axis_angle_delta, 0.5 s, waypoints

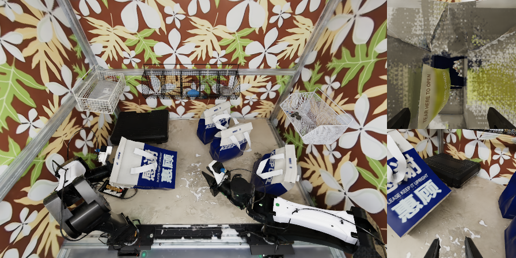R 199 -29 228, 72 65 -23, 67 -74 1, 28. L 258 339 192, 57 -75 -35, -19 -53 83, 80. Camera -97 26 839, 66 0 -75, -1 -100 -1

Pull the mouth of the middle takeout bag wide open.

right position: 0.0 0.0 0.0; rotation: 0.84 -0.36 0.40 0.1; gripper: 2.7
left position: -0.2 -0.1 -0.7; rotation: 0.25 -0.77 -0.58 3.1; gripper: 9.3
